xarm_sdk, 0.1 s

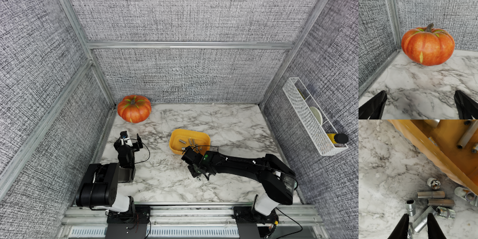R 218 -32 50, 34 5 -94, 49 -87 12, 25. L 366 350 124, 96 23 -18, 23 -97 0, 92. Camera -109 66 872, 63 0 -78, 0 -100 0
right.set_servo_cartesian([218.2, -31.7, 50.3, 172.5, -18.6, 31.7])
right.set_gripper_position(233)
left.set_servo_cartesian([366.0, 349.9, 123.9, -179.0, -79.7, 12.5])
left.set_gripper_position(850)

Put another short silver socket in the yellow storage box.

right.set_servo_cartesian([212.5, -26.4, 46.6, 173.2, -19.2, 32.9])
right.set_gripper_position(231)
left.set_servo_cartesian([366.0, 349.9, 124.1, -178.9, -79.7, 12.5])
